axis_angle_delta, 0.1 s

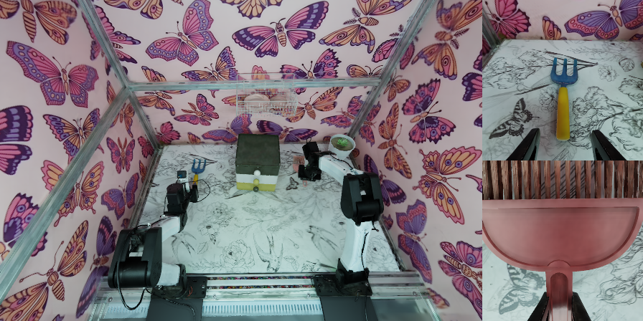R 459 -258 50, 26 -4 -97, -17 -99 -1, 21. L 392 308 114, 90 0 -43, 0 -100 0, 47. Camera -105 61 898, 63 0 -78, -1 -100 -2

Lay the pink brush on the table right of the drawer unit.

right position: -0.8 0.0 -3.1; rotation: -0.03 1.00 0.00 1.1; gripper: 0.0
left position: 0.0 0.0 0.0; gripper: 4.8
